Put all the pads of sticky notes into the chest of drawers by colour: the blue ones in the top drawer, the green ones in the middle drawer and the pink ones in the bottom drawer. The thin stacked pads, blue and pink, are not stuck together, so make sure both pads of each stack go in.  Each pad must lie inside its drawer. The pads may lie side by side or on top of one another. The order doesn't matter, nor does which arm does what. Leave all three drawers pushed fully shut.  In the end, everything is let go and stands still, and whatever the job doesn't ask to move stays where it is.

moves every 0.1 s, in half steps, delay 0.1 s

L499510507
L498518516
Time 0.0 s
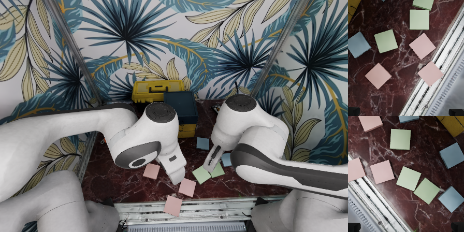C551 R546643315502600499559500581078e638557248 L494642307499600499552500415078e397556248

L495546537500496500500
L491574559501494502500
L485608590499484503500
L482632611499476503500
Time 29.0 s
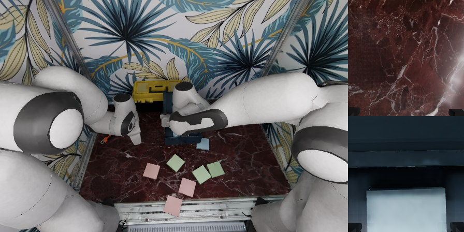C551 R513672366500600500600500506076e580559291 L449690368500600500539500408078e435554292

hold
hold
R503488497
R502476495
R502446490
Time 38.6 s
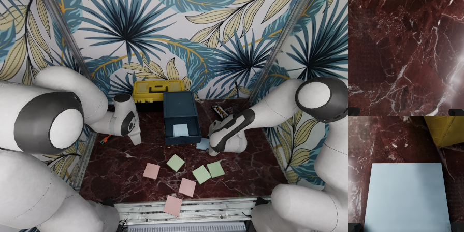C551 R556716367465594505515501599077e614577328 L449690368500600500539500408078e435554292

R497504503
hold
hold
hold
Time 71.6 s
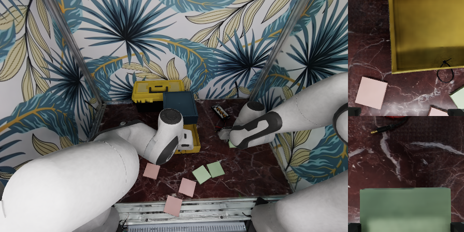C551 R588693361500600501600500506073e605553291 L498669333498600504600503496076e446553248

R366420479500490500500 L428510521429578512500
R352402476500490500500 L415536540447594513500
R346390474503490501500 L410560553460604509500
R341396477503494501500 L420594562489606494500
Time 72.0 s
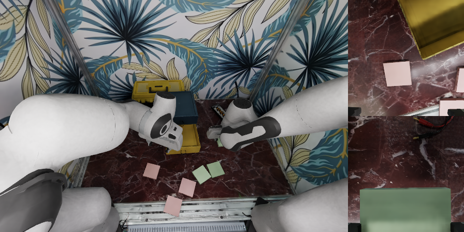C551 R571686358500600503599500511073e603552284 L486669335486596476593505465076e442550263

R339406477503496501500 L434616564508604479500
R332430487501502502500 L450624559522590462500
R327448496501504502500 L453626547528580455500
R338476509500508500500 L449606538523562457500
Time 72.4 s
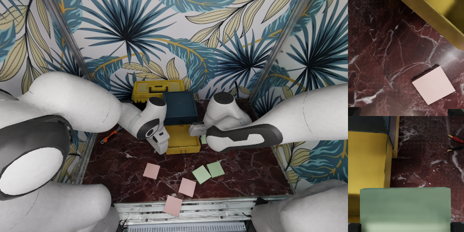C551 R543669354498600508599500514073e602551275 L471684347482598488563502422076e436551282

R347498520497510499500 L448590532516548462500e412534613
R375532529495512498500 L462562523508534473500e425530588
R397556535494510496500 L477542517504524479500
R430574535493508494500 L500524509502516486500
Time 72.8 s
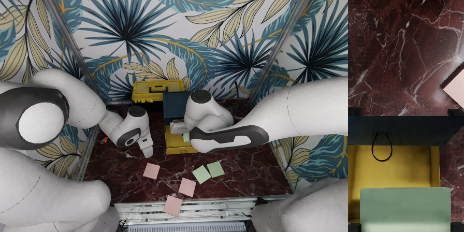C551 R522666354497599511599502510073e596552281 L460696352494600498547501412076e427554295

R451580533494506496500 L515512504504514489500
R466574528495504498500 L523504503505514491500
R478564525 L525502502504512494500
R484556523 L522502501504512494500
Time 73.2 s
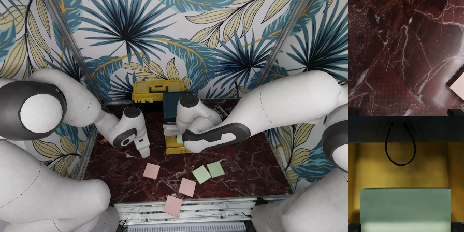C551 R516676356500600510600500507073e590556291 L458698353497600498546500411076e423555298

R487552521 L522504501504512494500
R487550521 L520504500502510495500
R488552518 L516504497500506496500
R488554518 L510504498
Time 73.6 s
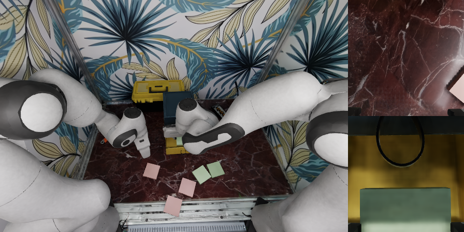C551 R516682358500600509600500507073e587559296 L460698353499600500542500409076e423556299

R489558520 L504502500
R489554520
R489548520
R488536518
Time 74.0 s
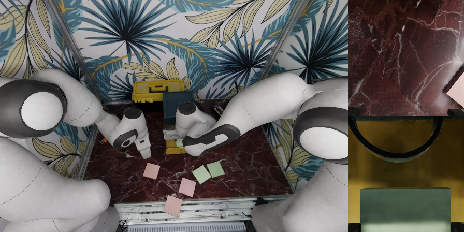C551 R516689358500600509600500507073e585561300 L461699353500600500541500409076e423556299

R488524516
R489514516500500500505
R489510516500500500505
R491508515
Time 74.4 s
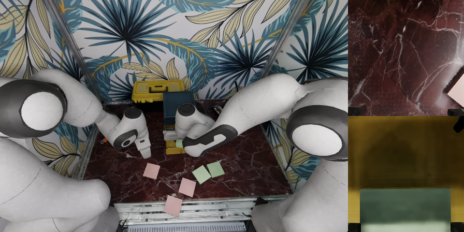C551 R516691359499600509600500507074e584563302 L461699353500600500541500409076e423556299

R494506511
R496502506
R499496503
R500494500
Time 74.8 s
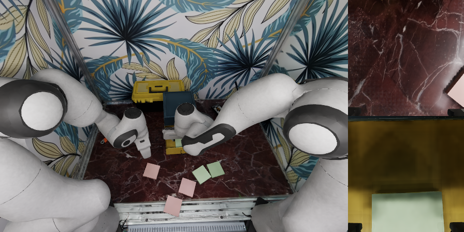C551 R515691360499600509600500507075e583563303 L461699353500600500541500409076e423556299

R502494499
R503496497
R503496497
R503496497
R503496497
R503496497
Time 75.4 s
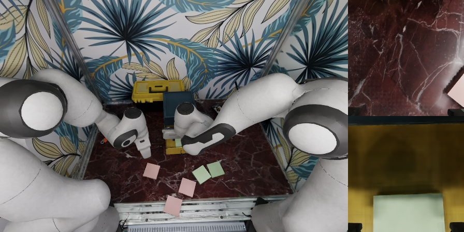C551 R514691361499600509600500507075e583563303 L461699353500600500541500409076e423556299

R501496497
R501496497
R501496497
R501496497
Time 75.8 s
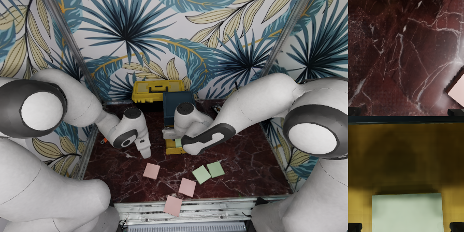C551 R515691361500600509600500507075e583563303 L461699353500600500541500409076e423556299

R501496497
hold
hold
hold
hold
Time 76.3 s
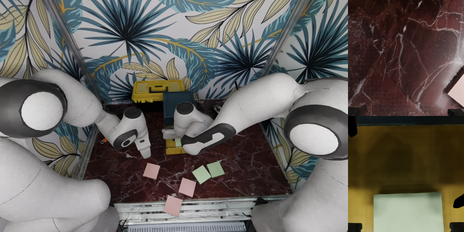C551 R514690361500600509600500507075e583563303 L461699353500600500541500409076e423556299

hold
R503488497
R502476495
R502444490
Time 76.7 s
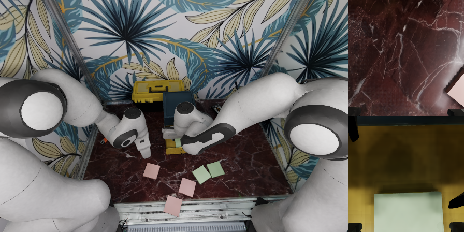C551 R514690360500600509600500507075e584563302 L461699353500600500541500409076e423556299

R505418487
R512398482500496500490
R518390477500492500490
R537410470500478500500
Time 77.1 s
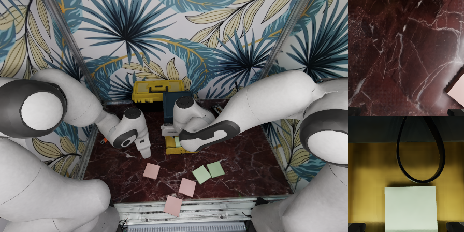C551 R513679359499600507600500508065e587559296 L461699353500600500541500409076e423556299

R554434463500466500505
R580472454500446500500
R599500447499430498500
R612526442499416498513
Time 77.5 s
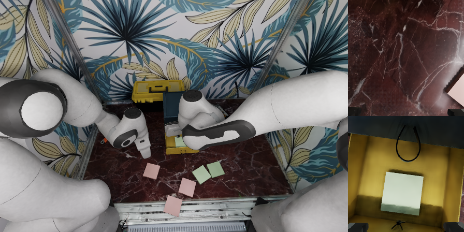C551 R520670353498600505596500528065e594554285 L461699353500600500541500409076e423556299

R616538440500408500513
R616550440503402501507
R614558441503396501500
R610568442503392501500
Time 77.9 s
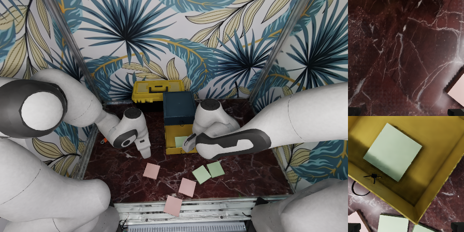C551 R536676344498600501572501569078e599551277 L461699353500600500541500409076e423556299

R603574441503388501500
R595584443503386501500
R587590444503386501500
R572600450503398501500
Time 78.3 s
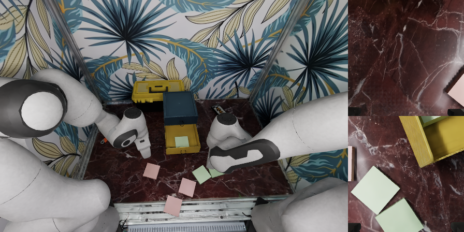C551 R553687335499600499522501597078e601551276 L461699353500600500541500409076e423556299

R558612459504410498500
R537614475502436499500
R518616487502456499500
R504598498500476500500
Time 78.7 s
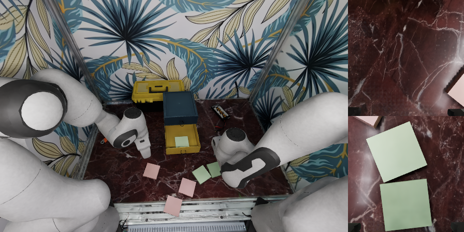C551 R563700328501600500480500598078e597553285 L461699353500600500541500409076e423556299

R495582504500486500500
R490556511501492502500
R487536515
R489522514
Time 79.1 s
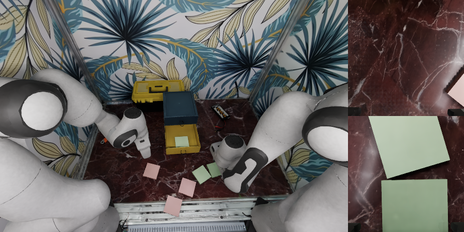C551 R564710326501600499473501596078e590558296 L461699353500600500541500409076e423556299

R490514513
R492512512
R493510510
R495510504
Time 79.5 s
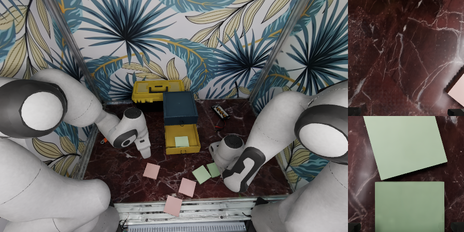C551 R563711328500600500471500596078e588559299 L461699353500600500541500409076e423556299

R496506500
R497504497
hold
hold
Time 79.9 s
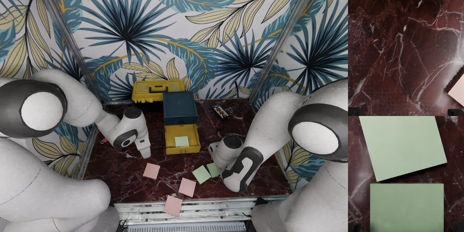C551 R563713328500600500471500596078e587561300 L461699353500600500541500409076e423556299

hold
R501496502
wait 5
R501500502
R501506502
R501510502
R501514502
R500516500
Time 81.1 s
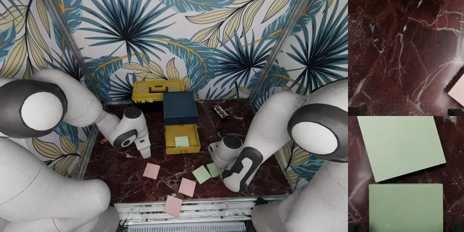C551 R563713328500600500472500596078e586561300 L461699353500600500541500409076e423556299

R497518499
R497516499
R497514499
R497512499
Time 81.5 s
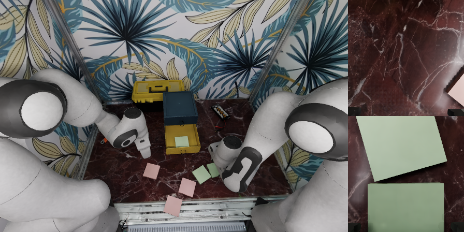C551 R563714328500600500472500596078e586561301 L461699353500600500541500409076e423556299

R497510499
R497510499
R497510499
R498510501
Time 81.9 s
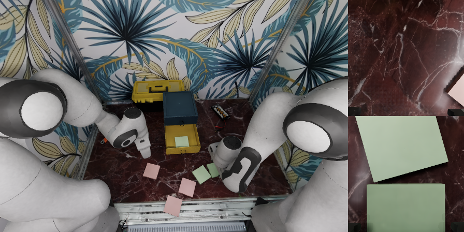C551 R563714328500600500472500596078e585562302 L461699353500600500541500409076e423556299

R498508501
R500508500
R500506500
R500506500
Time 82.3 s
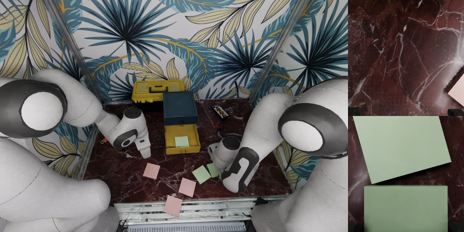C551 R563716328500600500472500596078e584563303 L461699353500600500541500409076e423556299

R500506500
R500506500
R500506500
R500506500
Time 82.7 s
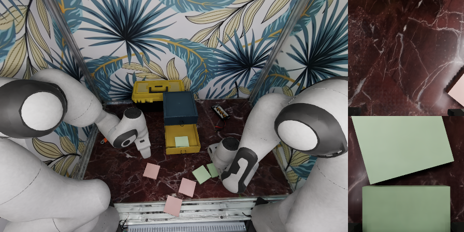C551 R563717328500600500472500596078e583564304 L461699353500600500541500409076e423556299

hold
hold
hold
R501498502500502500491
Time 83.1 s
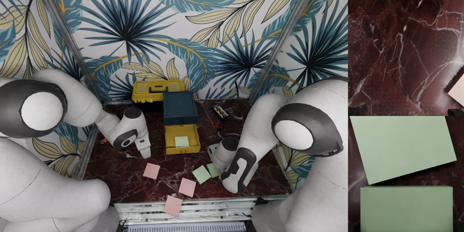C551 R563718328500600500472500596078e582565305 L461699353500600500541500409076e423556299

R500498500500502500491
hold
hold
hold
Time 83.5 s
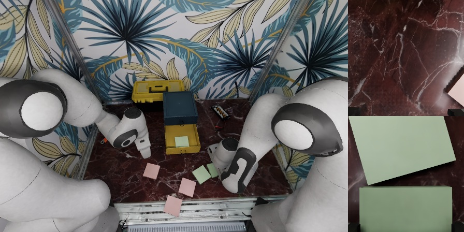C551 R563718328500600500472500596073e582564304 L461699353500600500541500409076e423556299

R500488500500500500506
R500478500
R500458500
R500440500
R500414500499510498500
R501394502498516496500
R496360511499542494500
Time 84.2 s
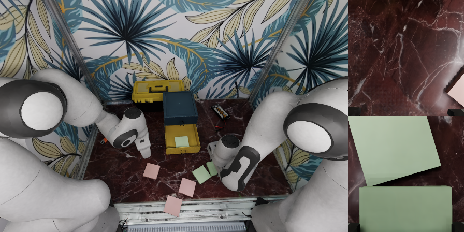C551 R561712330500600500474500597073e587561299 L461699353500600500541500409076e423556299

R491334519502566490500
R481320526503588492500
R469316529503602497500
R462342528503600501500
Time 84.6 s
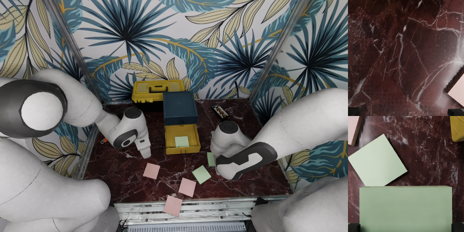C551 R557692334504600499508501600073e599552281 L461699353500600500541500409076e423556299

R459372525502594504500
R452408526502586504500
R446432526499582503500
R436452533499578503500
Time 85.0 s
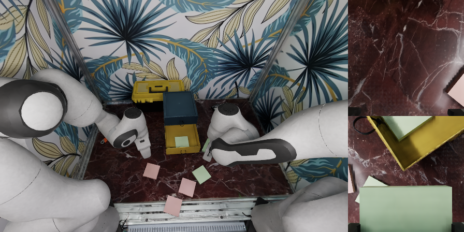C551 R550673340501600501554499584073e606550267 L461699353500600500541500409076e423556299

R427462537500574504500
R414476543500574504500
R405486547499576503500
R393500554499576503500
